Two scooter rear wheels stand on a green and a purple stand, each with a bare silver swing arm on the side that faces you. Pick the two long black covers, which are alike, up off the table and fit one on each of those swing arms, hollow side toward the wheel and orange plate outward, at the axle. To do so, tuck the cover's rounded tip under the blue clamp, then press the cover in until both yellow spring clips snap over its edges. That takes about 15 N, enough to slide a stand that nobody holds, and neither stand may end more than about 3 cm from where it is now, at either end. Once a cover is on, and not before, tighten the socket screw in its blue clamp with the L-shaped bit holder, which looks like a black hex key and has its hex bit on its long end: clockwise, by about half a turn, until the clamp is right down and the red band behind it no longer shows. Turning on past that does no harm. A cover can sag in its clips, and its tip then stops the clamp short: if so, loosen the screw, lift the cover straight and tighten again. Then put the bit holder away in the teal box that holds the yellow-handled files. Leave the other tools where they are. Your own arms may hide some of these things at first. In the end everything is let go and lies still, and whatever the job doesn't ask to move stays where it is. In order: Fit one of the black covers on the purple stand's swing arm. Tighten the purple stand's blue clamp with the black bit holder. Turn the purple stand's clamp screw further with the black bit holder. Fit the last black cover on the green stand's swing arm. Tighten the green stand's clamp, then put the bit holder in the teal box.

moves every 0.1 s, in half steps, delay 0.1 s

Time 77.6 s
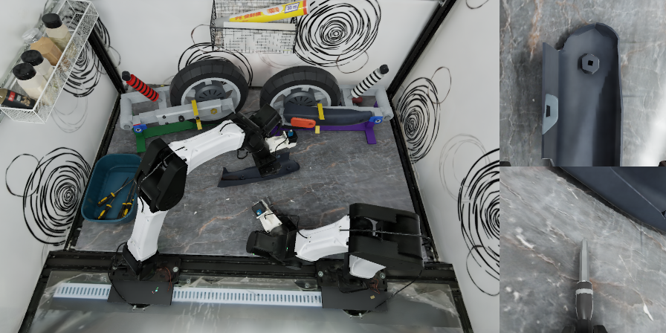C561 R522715332495556583580452537010 L519700371538592512528501404087

R526444544529508515492
R524442543529508514492
R529440547529508514492
R546440553530512510492
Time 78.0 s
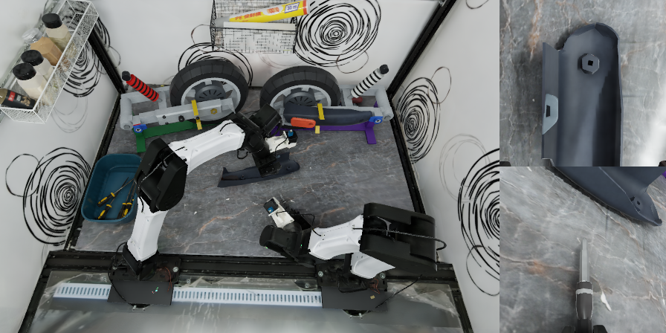C561 R533715335501553585576445534010 L519699371538592512528501404087

R528442545530510512492
R523438547529510509492
R530436552529512507492
R551434558530516503492
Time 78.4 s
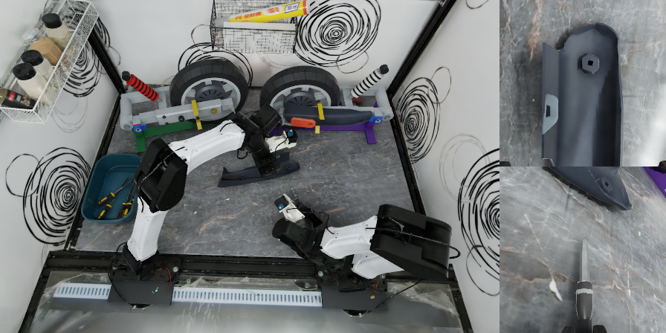C561 R543715339508551586573438530010 L519699371538592512528501404087

R531438548529510507492
R526436550528508503492
R527430559529508501492
R542426566530512497492
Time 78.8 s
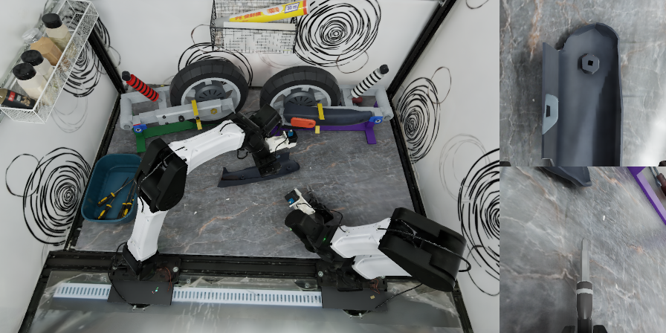C561 R554713343518547586567430524010 L519699371538592512528501404087

R545422569530510493492
R542416572531508489492
R538412573531506489492
R539410574532504485492
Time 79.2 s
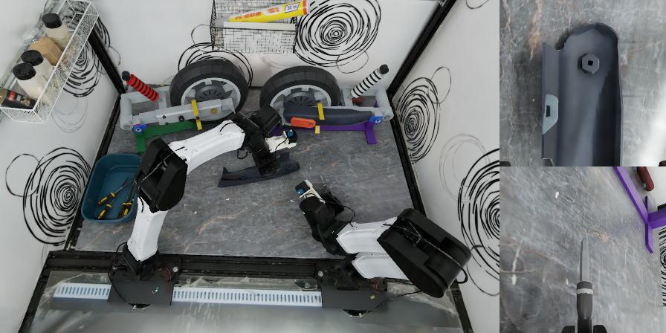C561 R566711349531544585559422519010 L519699371538592512528501404087

R544408573531504481492
R543406570533504481492
R544398573536504478492
R547390576539502477492
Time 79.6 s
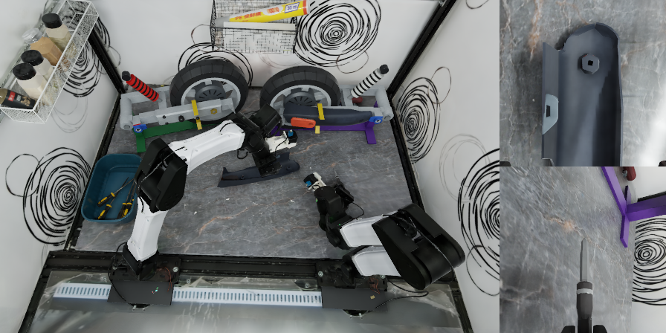C561 R577708355540540582547414519010 L519699371538592512528501404087

R547386576541502477492
R548376579543502476492
R550370579545502472492
R548374574545502472492
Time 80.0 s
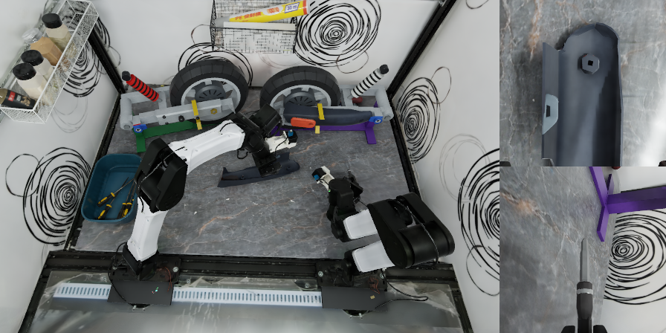C561 R587705360548535581533408520010 L519699371538592512528501404087

R553372570543502470492
R553372565543500470492
R551370563545502470492
R532378552543500476492
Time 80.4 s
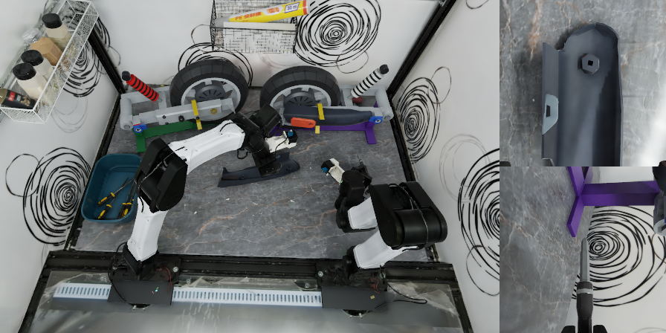C561 R596701367553527580520404519010 L519699371538592512528501404087

R525384548543498478492
R524388543542500480492
R529394541542502482492
R526394538543502484492
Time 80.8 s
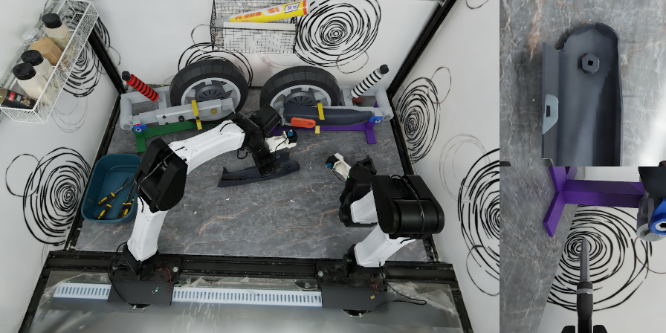C561 R600698371555521581510402519010 L519699371538592512528501404087

R521394534542502486492
R516396530544502489492
R516400530544500489492
R516404530542502488492
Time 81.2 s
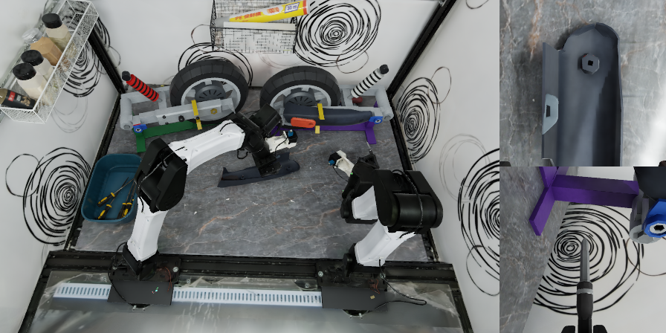C561 R603696373556518581505402519010 L519699371538592512528501404087

R517404531542502488492
R514400530544502489492
R513400525543502491492
R510402520542502494492
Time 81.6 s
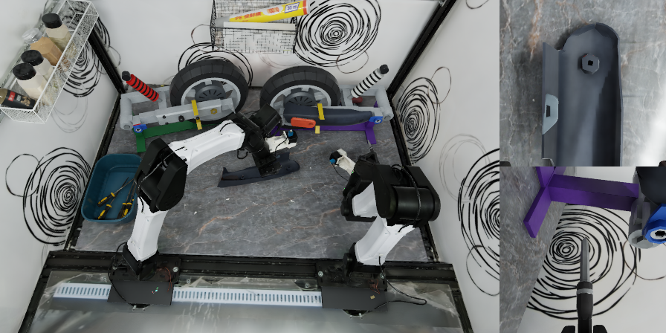C561 R604696376556516582501402519010 L519699371538592512528501404087

R509404518542502494492
R508404515541502496492
R508404515541502496492
R508404515541502496492
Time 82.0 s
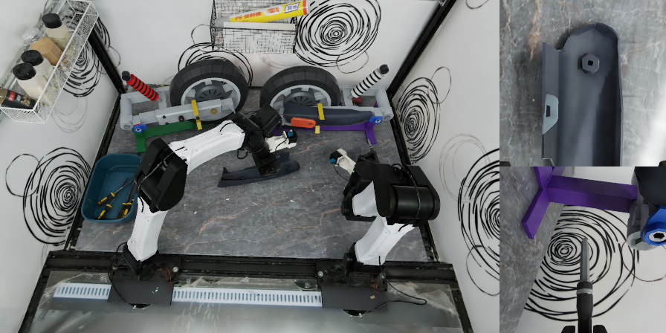C561 R604696376555516582501402519010 L519699371538592512528501404087

R506408513541502496492
R504420508537502497492
R503438503528502497492
R502456501521502498492
